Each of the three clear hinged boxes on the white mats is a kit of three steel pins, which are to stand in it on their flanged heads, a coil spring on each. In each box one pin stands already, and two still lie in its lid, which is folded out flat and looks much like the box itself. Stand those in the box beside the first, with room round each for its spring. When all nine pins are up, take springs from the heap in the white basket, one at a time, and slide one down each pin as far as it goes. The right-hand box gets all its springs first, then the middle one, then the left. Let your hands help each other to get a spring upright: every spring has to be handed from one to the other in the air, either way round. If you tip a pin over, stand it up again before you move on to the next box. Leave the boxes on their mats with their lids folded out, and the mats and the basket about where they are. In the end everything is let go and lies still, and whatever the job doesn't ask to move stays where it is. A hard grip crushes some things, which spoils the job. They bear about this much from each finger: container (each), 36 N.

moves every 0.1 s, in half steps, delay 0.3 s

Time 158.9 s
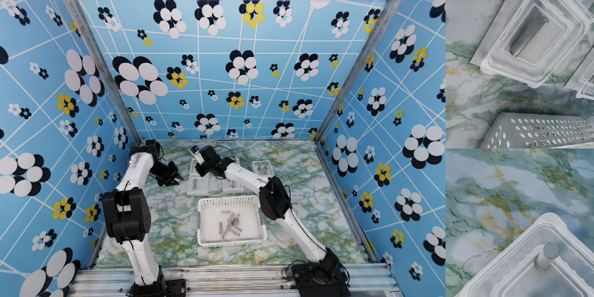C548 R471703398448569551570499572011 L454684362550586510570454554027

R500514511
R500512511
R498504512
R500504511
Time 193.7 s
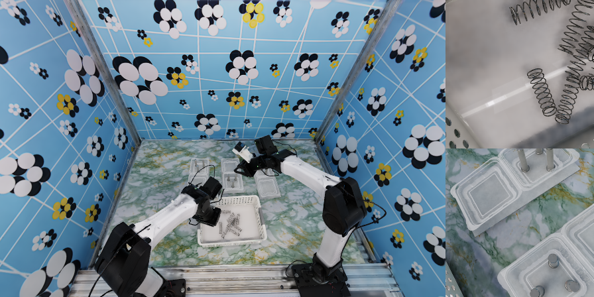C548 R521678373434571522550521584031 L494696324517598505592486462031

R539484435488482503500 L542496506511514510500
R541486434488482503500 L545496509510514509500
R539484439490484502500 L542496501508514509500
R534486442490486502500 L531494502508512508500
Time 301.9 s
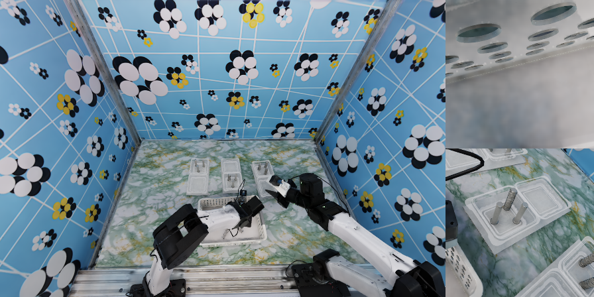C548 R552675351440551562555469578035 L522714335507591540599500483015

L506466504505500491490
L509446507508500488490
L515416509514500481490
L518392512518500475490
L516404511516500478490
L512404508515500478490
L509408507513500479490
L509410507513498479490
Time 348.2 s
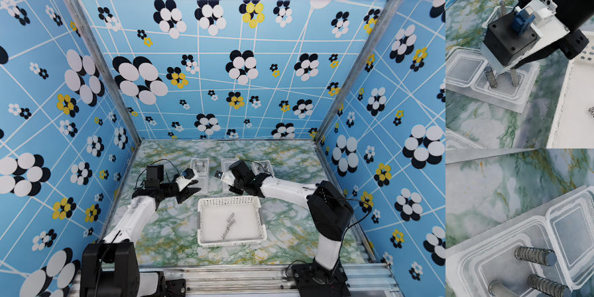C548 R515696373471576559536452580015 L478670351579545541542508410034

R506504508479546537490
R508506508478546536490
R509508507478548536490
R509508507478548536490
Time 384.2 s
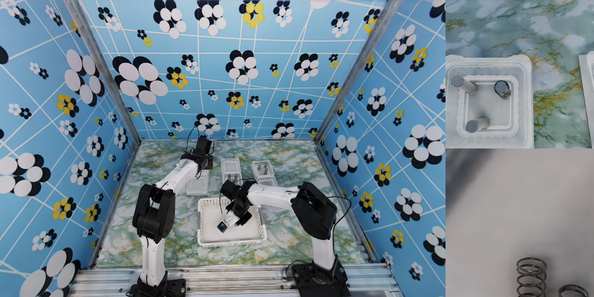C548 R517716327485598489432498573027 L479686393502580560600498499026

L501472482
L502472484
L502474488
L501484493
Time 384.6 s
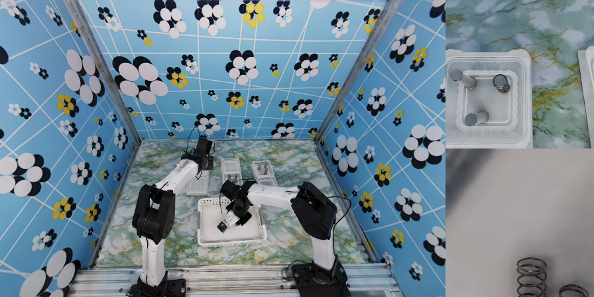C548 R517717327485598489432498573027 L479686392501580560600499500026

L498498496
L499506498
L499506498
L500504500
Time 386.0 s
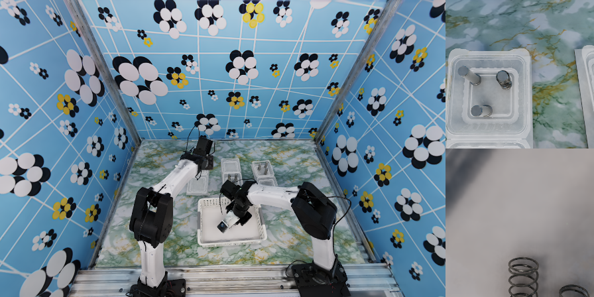C548 R517717327485598489432498573015 L479682390501579561600500500026

R494466507506500508490 L513494479518520497500
R489448509510500513490 L521474478530528494500
R486418513515500520490 L530456478539536490500
R481392512520500526490 L538448486545540489500
R485402511519500524490 L534450498539534490500
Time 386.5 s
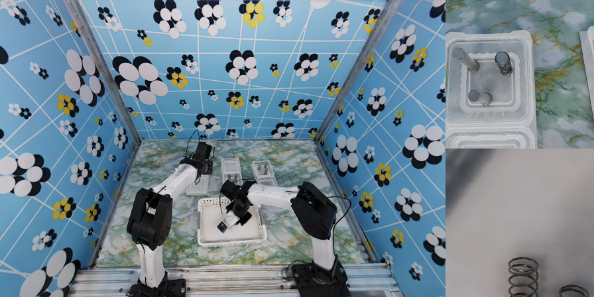C548 R517716327484598489432497573015 L479688384503580561600500495026

R490406511517500525490 L534454498537534490500
R491410510515500524490 L533456496537534490500
R491414510515500524490 L530462489535532491500
R487410525507500532490 L530458485540536491508
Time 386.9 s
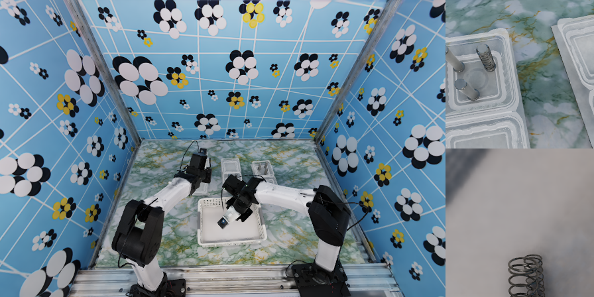C548 R514703329473596497433483572015 L481685380515570570598499480026

R484410539501500537490 L534454483545540489508
R482424560487498540490 L535454476549546487506
R475428572479496546490 L535450474552548489500
R468440573471492549490 L535444474554548488500
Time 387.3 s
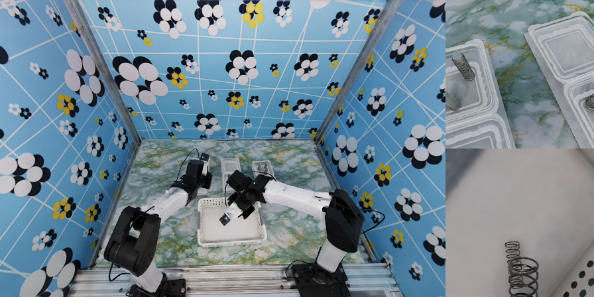C548 R514695331465594501435475572015 L484686375526562574594499467031

R469458565466488547490 L536440473555548487500
R471460554466486547490 L537438471555548487500
R470454546468486547490 L535440470554546488500
R474452525477488538490 L528442479546536491500
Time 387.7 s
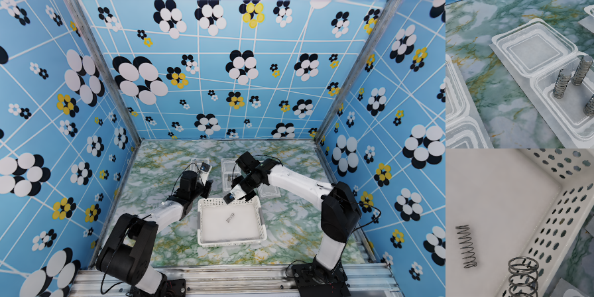C548 R513688347446584491443471577015 L488686367546547575585502447035

R477452518478488534490 L526444480544536492500
R481456517480490530490 L525452478542534491500
R481458521480492528490 L520462476536532493500
R490468511485496522490 L516474482528524494500
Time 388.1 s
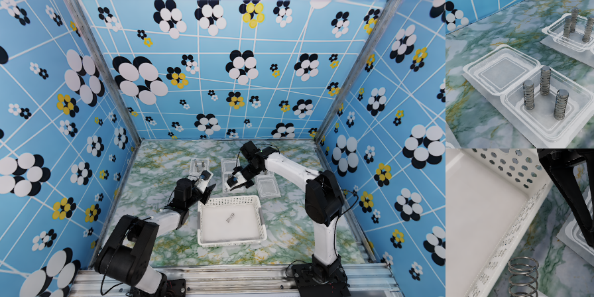C548 R511686356434572479445473579015 L492683363561532572574508434035

R493470505488496518490 L514478483524522496500
R492468501489496516490 L512484482524522496500
R491468508491496515490 L511488480523522497500
R491472510491498515490 L509490481523522497500
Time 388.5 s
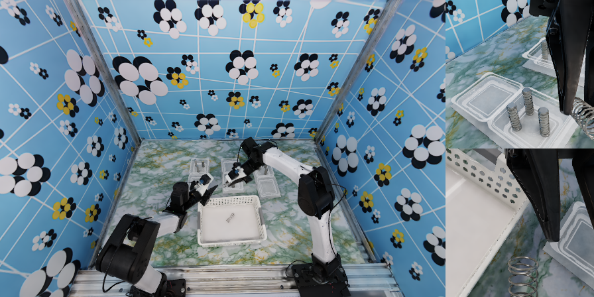C548 R509685359429565473446474580015 L494680360569523569567514427035

R495474509492498512490 L509486485521518498500
R494474507490500513490 L508486483521518498500
R493474509491498515490 L508488483519518498500
R493474505492498512490 L505492487514514498500
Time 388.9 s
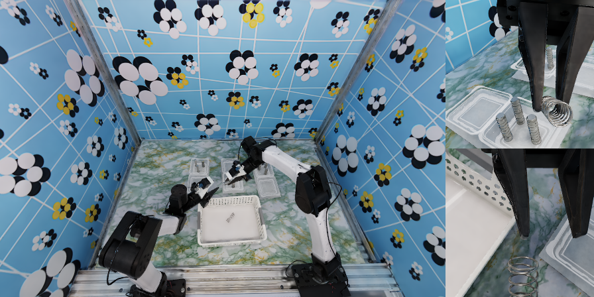C548 R508684360427561470446474580015 L495680357575517564562518423035

R495476504496500511490 L503494492511510500500
R497476497497500508490 L502496495509506500500
R497476497497500508490 L499498498507506501500
R497476497497500508490 L499500498506504499500
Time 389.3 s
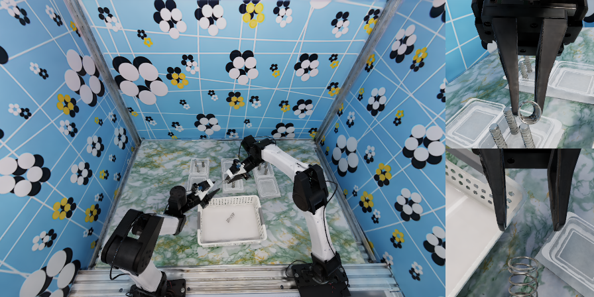C548 R508683362425558468446475580015 L496678355579512560557522421035

R497476497497500508490 L499500498506504499500
R497478499499500507490
R498482501
R499484503
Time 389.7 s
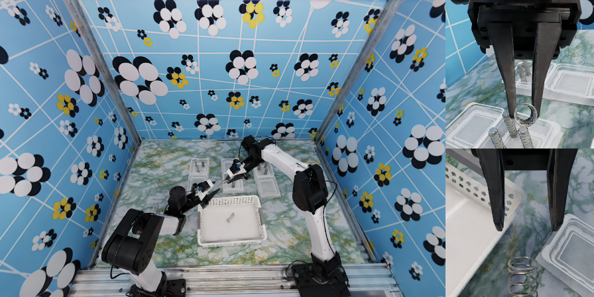C548 R508683362425557467446475581015 L497678355580510559556524420035

R499488503
R500492500
R500494500
R500496500
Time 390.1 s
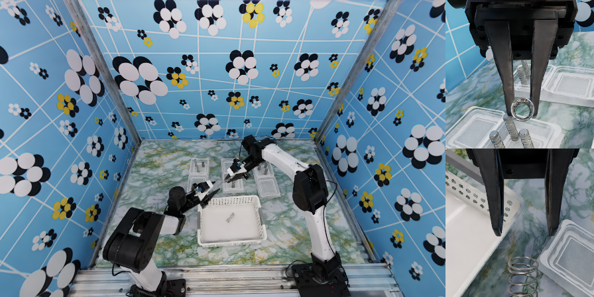C548 R508681362423555467447475581015 L496677355581509559555525420035

R500496500
R500496500
R500496500
R500496500
R500496500
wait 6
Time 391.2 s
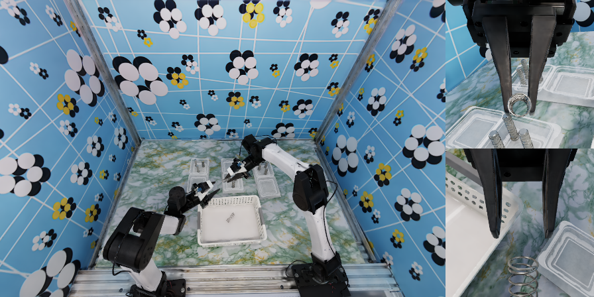C548 R507680362423555467447474581015 L496678355581509558555525420035

hold
L508498503
L516494506
L529490511
L536484517
L539478520
L527482517
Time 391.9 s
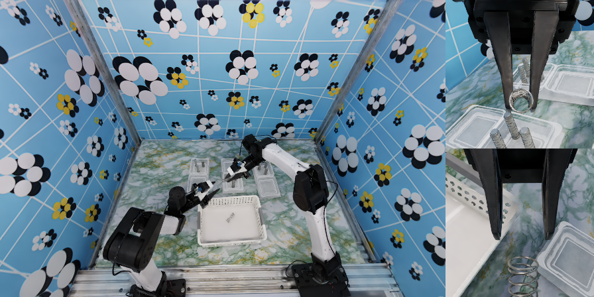C548 R507680362423555467447474581015 L496678355580510559556525421035

L524482516
L529480516
L531474515
L526474515
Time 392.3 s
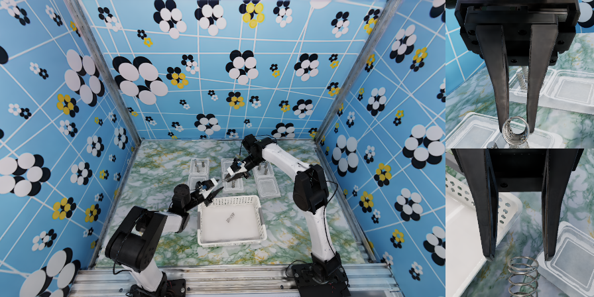C548 R507680362423555467447474581015 L501677357580510559556525421035

L517480510
L515482509
L513480505
L513478505
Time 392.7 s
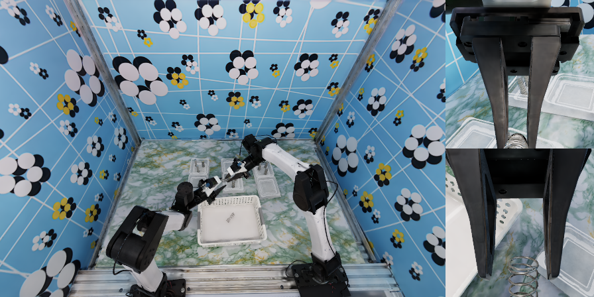C548 R507680362423555467447474581015 L503675358580511559555525421035

L513478505
L512476503
L512476503
L510480502
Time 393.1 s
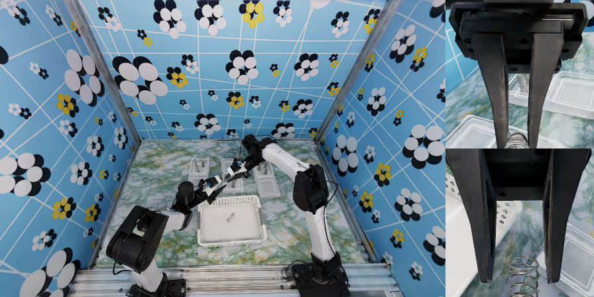C548 R507680362423555467447474581015 L504676359579512560556525421035

L505486502
L501490502
L500492500
L500492500
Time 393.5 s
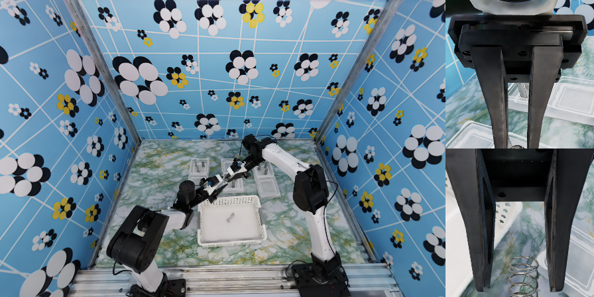C548 R508680362423555467447474581015 L505674359580510559555525421035

L499494498
L500494500
hold
hold
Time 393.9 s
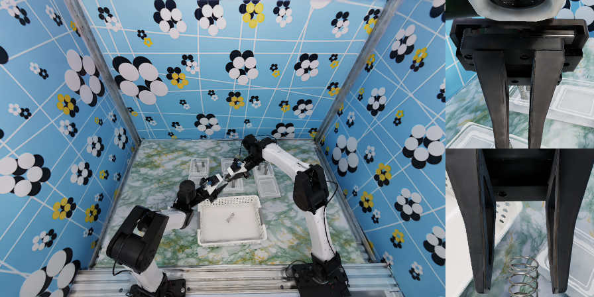C548 R508680362423555467447474581015 L505673359580510559556525421035

hold
L500500500501500502465
L500500500501500502465
L500500500501500502486
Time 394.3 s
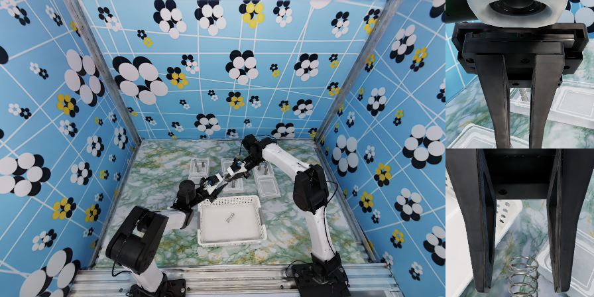C548 R508680362423555467447474581015 L505673359580510559556525421035

L501500497501500502486
L502500499501500502486
hold
L500502500
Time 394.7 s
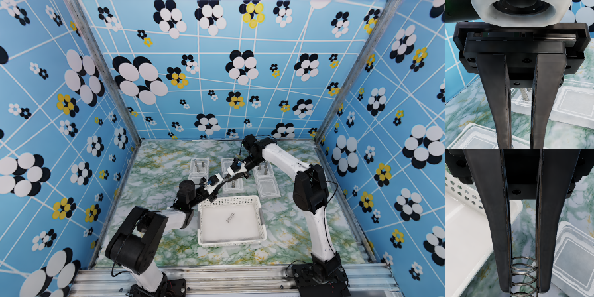C548 R508680362423555467447474581015 L505673359580510560556525421015

L500502500
hold
R500500500499500498514
R500500500500500500514
R503500501500500500519
R503498501500500500507
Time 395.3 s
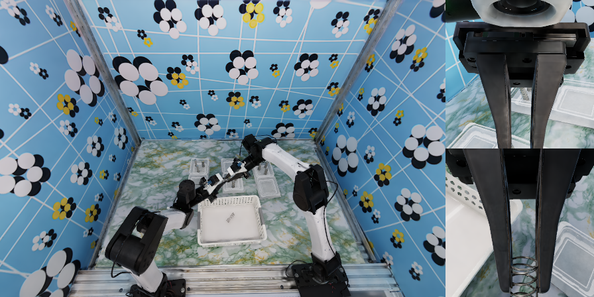C548 R507680362423555467447474580016 L505673359580510560556525421015

R511492504
R518484507
R538476512497502499500 L492502508497496503490
R556474513497506499500 L489502516497494508490
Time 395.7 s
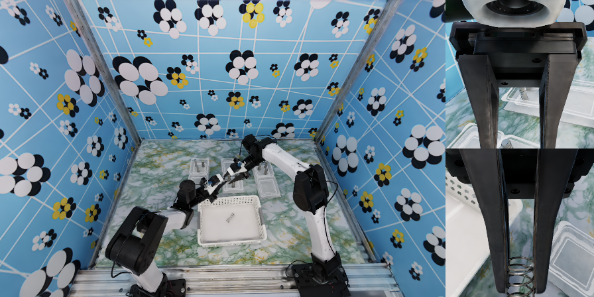C548 R508680362423555467447474580034 L505673359580511559555526421015

R576484504492516497500 L479506531493490518490
R586488493489524496500 L471508543490486528490
R568486486492520497500 L470514537489486524490
R562486493495526498500 L464526537485484531490
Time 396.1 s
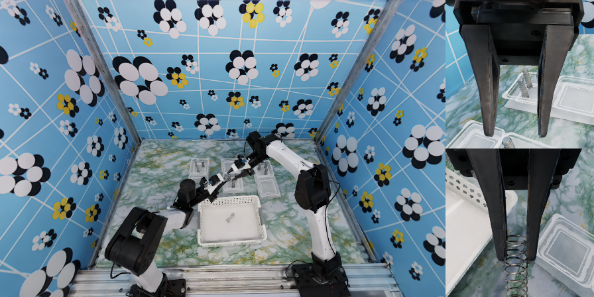C548 R515677366422555471450474583034 L505673361579513560555527421015

R566498496494532496500 L460538539482482534490
R563508490489532496500 L460534539483482531490
R571504498492536497500 L457530541484480533490
R573502503494538496500 L457536541481480537490
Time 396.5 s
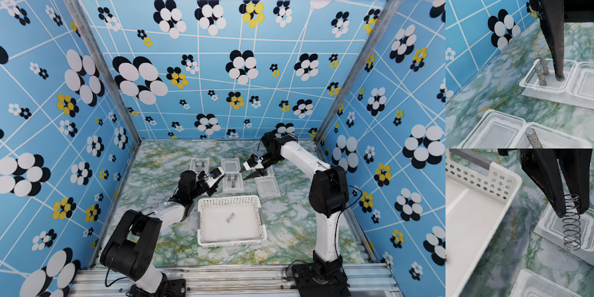C548 R526675364420556478460477589034 L503672366573523564557531424015

R567504499492534497500 L459534537482482534490
R570502500491536495500 L457538541480482535490
R573504497491536495500 L452554540477480538490
R567508495491534495500 L457558536476482534490
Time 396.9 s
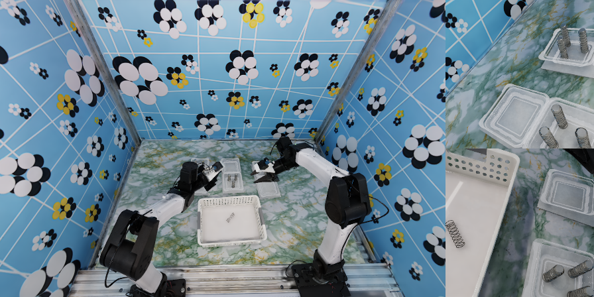C548 R538676362418557490476482595034 L499672373563536568558537427015

R572506495491536495494 L454558535476482536490
R576508493489536496494 L455554537477480538490
R569510492489534496500 L457548536478482536490
R573510492489536496500 L455548537478480536490
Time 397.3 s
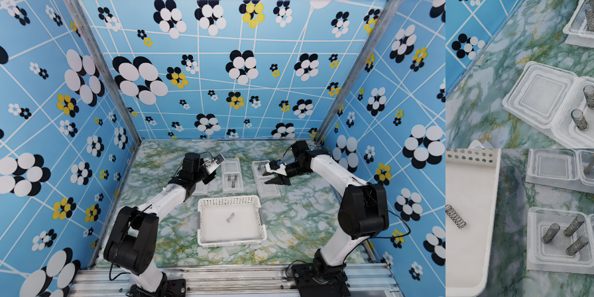C548 R552675361420559505496486599032 L494673380549551571557542430015

R574510490488536497500 L456552534477480538490
R568510490489532496500 L458552529478482536490
R574510490488534497500 L458552529476482536490
R577512486488536497500 L456552530477482538490
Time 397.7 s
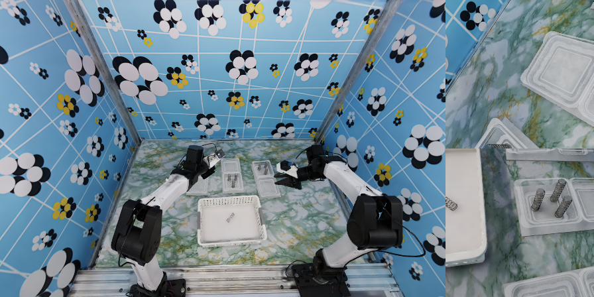C548 R564676359423561518515490598029 L490674388534561571556548432015

R568512486488532497500 L462548527478484534490
R572510486488534497500 L458550525478484534490
R572512484486534497500 L456550524478484534490
R566514480484532498500 L459548522480484530490
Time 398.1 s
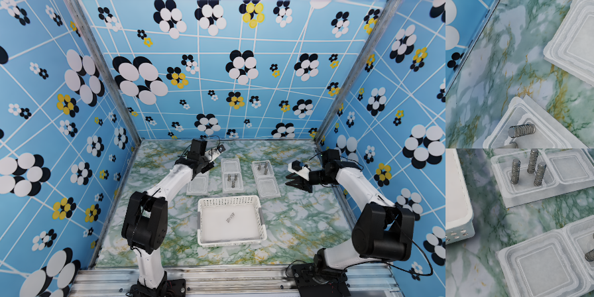C548 R578676359429564531533492594029 L485676395517570570553553434015

R561514480485530500500 L462548514482488525490
R547514482485524500500 L465548504485490520490
R540514483487522501500 L468544503487492514490
R532514484487518501500 L472540506490494511490
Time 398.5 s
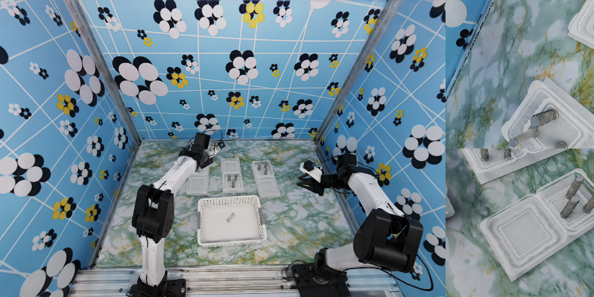C548 R589676358437566540549493587029 L481678400504575566551556434015

R526512484490514502500 L475536507491494508490
R519510488490512502500 L477534508492494506490
R515510489490510502500 L476534506492494506490
R512510488492510501500 L478534505493496503490
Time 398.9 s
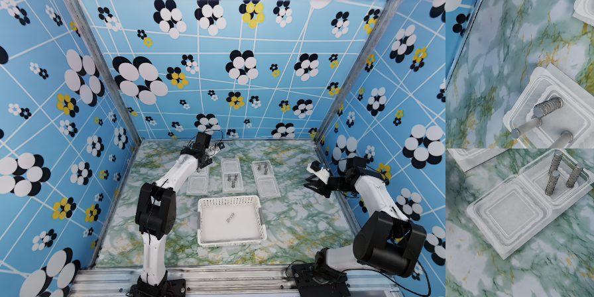C548 R595676357442568544556495582029 L479680400499576565549557434015

R515510489492510501500 L478534505493496503490
R517508488492510501500 L478534505493496503490
R513510490493508503500 L482536503492496501490
R507510491493506503500 L485534505492498501490
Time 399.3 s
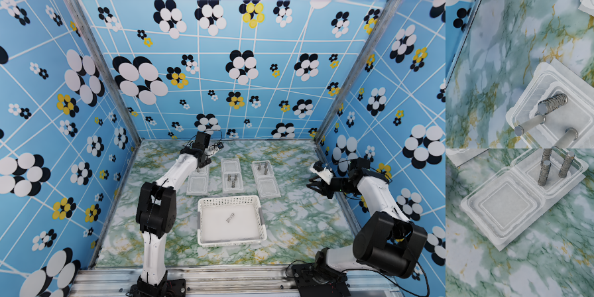C548 R598676356444569546560496580029 L478681401497577564549557434015

R501508493494504502500 L488532503494498501490
R497508493494502502500 L488532503494498501490
R497508493495502504500 L490530502494496501490
R497508493495502504500 L490530502494496501490
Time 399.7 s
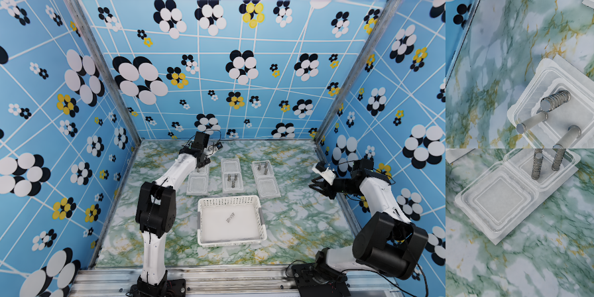C548 R601676356446570547563496578029 L477681401497577564549557434015

R497508493495502504500 L490526502494498501490
R498504496 L494516501
L496504500
L502498499
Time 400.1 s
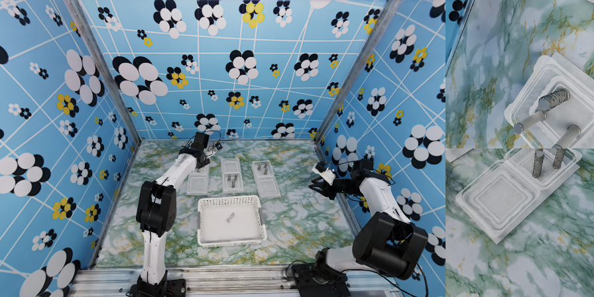C548 R600677355446570546563498577029 L476684401496578562549556433015

hold
hold
hold
hold
hold
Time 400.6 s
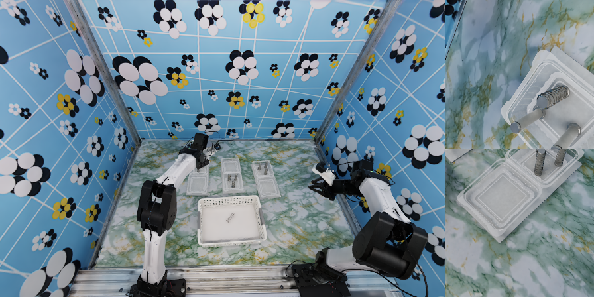C548 R600677355446570546564499577029 L475685402495579561549556433015

R488504497498504501500
R476506495496510502500
R451512488493522503500
R434512489493532499500
R454508498495530498500
R460508504495538498500
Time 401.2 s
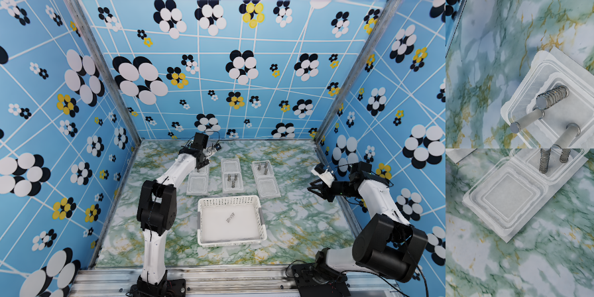C548 R596679352445571545567504574029 L475685402495579561549555432015

R459512511493544499500
R457516506493540499500
R456508508495544498500
R455506513495552498500
